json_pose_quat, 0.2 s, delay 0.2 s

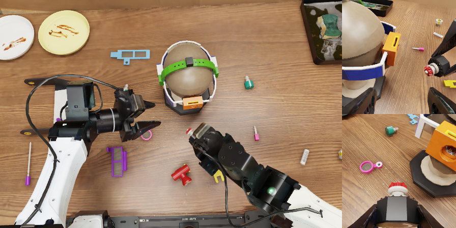R 222 -23 143, 65 55 -53, 70 -70 12, 35. L 276 92 196, 22 -91 -35, -96 -26 7, 49. Camera 36 34 888, 33 1 -94, -3 -100 -3
{"right": {"position": [0.222, -0.023, 0.143], "rotation": [0.134, -0.796, -0.361, -0.466], "gripper": 0.035}, "left": {"position": [0.276, 0.092, 0.196], "rotation": [0.372, 0.663, -0.483, 0.435], "gripper": 0.049}}

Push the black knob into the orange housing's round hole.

{"right": {"position": [0.238, -0.036, 0.152], "rotation": [0.075, -0.858, -0.174, -0.477], "gripper": 0.000}, "left": {"position": [0.277, 0.095, 0.192], "rotation": [0.342, 0.658, -0.502, 0.446], "gripper": 0.050}}
